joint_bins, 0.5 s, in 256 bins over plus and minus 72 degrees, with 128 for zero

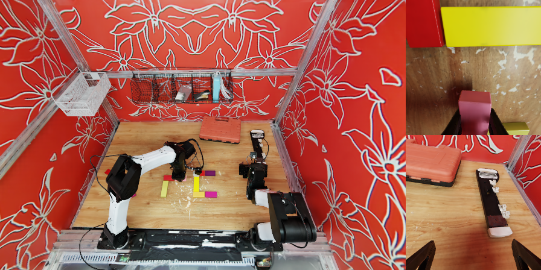R joints 3 81 17 37 12 -3, 353 -324 86, 88 -16 -44, -11 -98 15, 93. L joints -39 120 89 -61 0 52, 294 65 39, -4 3 -100, -100 1 4, 29. Camera -121 -82 899, 64 3 -77, 1 -100 -2

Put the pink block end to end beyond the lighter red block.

128 128 128 128 128 128 255 128 128 128 128 128 128 41
